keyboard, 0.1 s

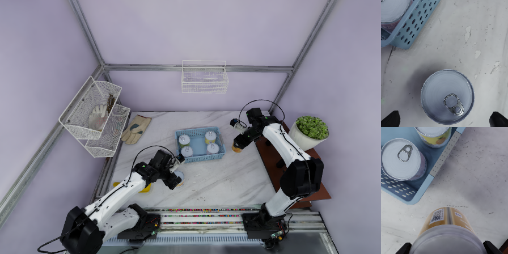R 280 719 486, -23 94 24, 74 1 67, 66. L -75 778 322, 40 87 30, 62 -1 -78, 88. Camera 892, 1 77 63, 100 -1 0

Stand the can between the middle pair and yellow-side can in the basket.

R> x12 L> d2 f12 w2
